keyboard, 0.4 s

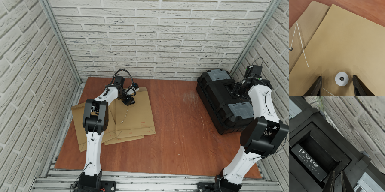R 564 672 567, 37 82 45, 82 -6 -57, 13. L -83 855 657, 43 83 34, 60 2 -80, 52. Camera 889, 1 78 63, 100 -1 0

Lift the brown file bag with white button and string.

R> f1 L> a1
